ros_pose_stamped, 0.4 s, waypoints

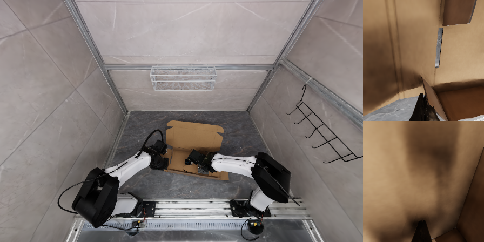R 240 -80 15, 39 -10 -92, 91 -14 40, 0. L 215 173 36, 8 -21 -97, -15 -97 20, 0. Camera -51 66 801, 65 -1 -76, 0 -100 0
right_pose: {position: {x: 0.2402, y: -0.0802, z: 0.0151}, orientation: {x: 0.746, y: 0.634, z: 0.119, w: 0.166}}
right_gripper: {position: 0.0000}
left_pose: {position: {x: 0.2147, y: 0.1726, z: 0.0358}, orientation: {x: 0.991, y: -0.069, z: 0.047, w: 0.102}}
left_gripper: {position: 0.0000}

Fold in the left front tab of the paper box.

right_pose: {position: {x: 0.2334, y: -0.0765, z: 0.0015}, orientation: {x: 0.755, y: 0.631, z: 0.108, w: 0.140}}
left_pose: {position: {x: 0.2289, y: 0.1518, z: 0.0361}, orientation: {x: 0.990, y: -0.074, z: 0.054, w: 0.104}}
